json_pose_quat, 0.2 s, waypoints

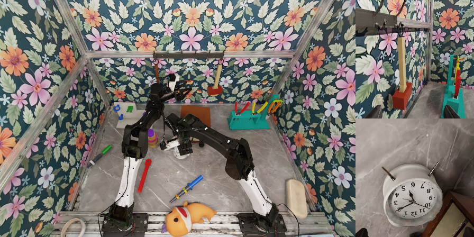R 344 50 98, 17 6 -98, 93 31 18, 91. L 610 19 289, 40 -90 16, -91 -41 -1, 60. Camera -119 66 889, 64 1 -77, 0 -100 -1
{"right": {"position": [0.344, 0.050, 0.098], "rotation": [0.052, 0.581, 0.809, 0.072], "gripper": 0.091}, "left": {"position": [0.610, 0.019, 0.289], "rotation": [0.412, 0.543, -0.357, 0.639], "gripper": 0.060}}

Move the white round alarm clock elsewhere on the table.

{"right": {"position": [0.344, 0.050, 0.096], "rotation": [0.051, 0.583, 0.808, 0.072], "gripper": 0.092}, "left": {"rotation": [0.412, 0.543, -0.357, 0.638]}}
